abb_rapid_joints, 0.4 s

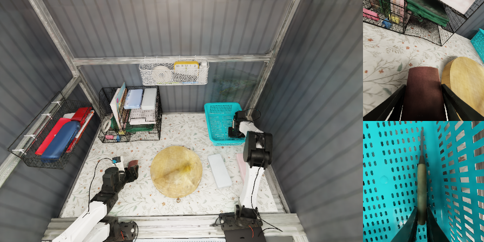R joints -14 125 91 -33 3 -1, 488 -423 19, 35 -12 -93, -22 -97 5, 14. L joints -11 52 13 6 1 -20, 283 242 85, 81 -19 -55, -1 -95 32, 66. Camera -100 -36 899, 65 -3 -76, -8 -100 -3
T_ROB_R: MoveAbsJ [-13.6,125.4,91.5,-33.3,3.0,-1.5], vmax, fine, tool0;
T_ROB_R: g_MoveTo 13.6;
T_ROB_L: MoveAbsJ [-10.6,52.0,12.7,6.2,1.4,-20.4], vmax, fine, tool0;
T_ROB_L: g_MoveTo 66.0;

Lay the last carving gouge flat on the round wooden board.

T_ROB_R: MoveAbsJ [-12.9,119.3,99.2,-46.4,3.4,-1.1], vmax, fine, tool0;
T_ROB_R: g_MoveTo 0.0;
T_ROB_L: g_MoveTo 50.1;
